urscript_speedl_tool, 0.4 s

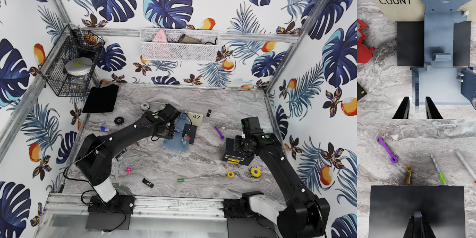R 313 786 388, 8 91 39, 98 0 -21, 10. L -47 803 464, 9 92 38, 98 0 -22, 20. Camera 936, 2 83 56, 100 -2 0

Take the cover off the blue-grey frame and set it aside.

speedl(in_tool([0.085, 0.106, 0.045, -0.02, 0.01, 0.03]), a=5) # right
rq_move(255) # right
speedl(in_tool([0.000, 0.000, 0.000, 0.00, 0.00, 0.00]), a=5) # left
rq_move(201) # left
